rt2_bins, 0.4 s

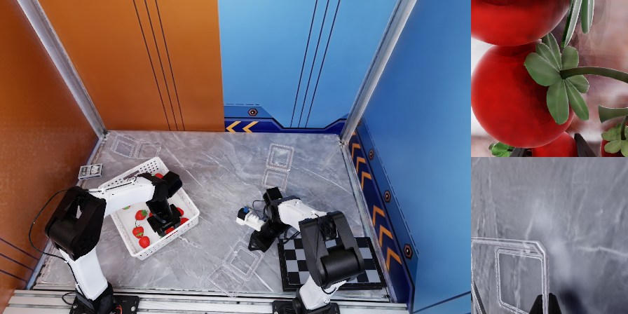R 197 -145 27, -21 52 -83, 75 -46 -47, 5. L 242 146 25, -21 -11 -97, 64 -76 -5, 37. Camera -141 -108 920, 64 3 -77, 3 -100 -1

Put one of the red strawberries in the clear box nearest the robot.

0 128 128 128 128 128 128 249 128 128 128 128 129 128 179
